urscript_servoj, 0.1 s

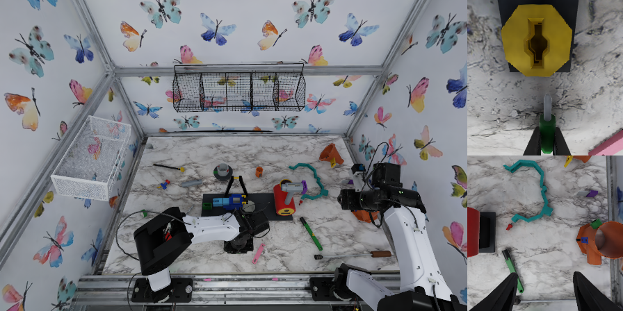R joints -14 61 60 -61 -6 -12, 246 -347 191, 47 0 -88, -1 -100 -1, 65. L joints -64 101 58 -46 0 -64, 134 43 16, 2 -1 -100, 0 -100 1, 13. Camera -114 60 881, 63 0 -77, -1 -100 0
servoj([-0.2511, 1.0680, 1.0399, -1.0601, -0.1113, -0.2179]) # right
rq_move(75) # right
servoj([-1.1125, 1.7687, 1.0207, -0.8035, -0.0026, -1.1205]) # left
rq_move(219) # left

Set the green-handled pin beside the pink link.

rq_move(77) # right
servoj([-1.1120, 1.7650, 1.0147, -0.8012, -0.0047, -1.1199]) # left
rq_move(183) # left
